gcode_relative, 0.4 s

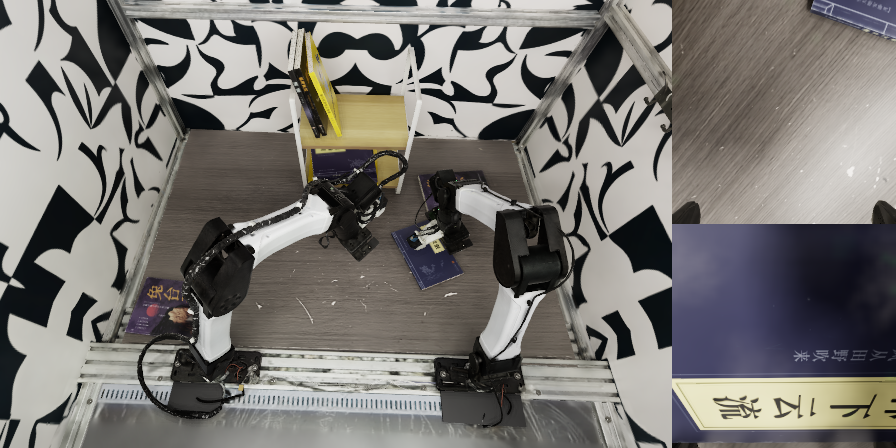R 364 -277 14, 9 -23 -97, 92 39 -1, 89. L 301 -6 104, 21 -22 -95, -75 -66 -1, 90. Camera -125 38 904, 50 0 -86, 3 -100 2

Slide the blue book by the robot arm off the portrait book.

T1 G91 G1 X-4.0 Y5.5 Z0.2 A-0.4 B0.3 C1.0 S89.9
T2 G91 G1 X0.0 Y0.0 Z0.0 A0.0 B0.0 C0.0 S90.3
